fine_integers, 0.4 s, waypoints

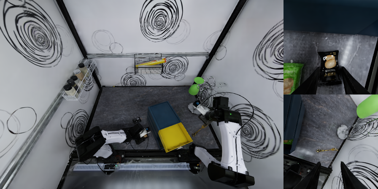R 200 -359 268, 46 -12 -88, 52 -77 38, 49. L 140 62 15, 18 -50 -85, -92 -38 3, 54. Camera -129 73 893, 65 -1 -76, -1 -100 0
20014,-35874,26811,26549,9035,5900,4938,13962,6174,1508,22804,-15080,6311,5381

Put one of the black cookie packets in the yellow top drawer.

20021,-35890,26826,26543,9029,5906,5002,14346,5731,1493,23213,-14724,6459,5250
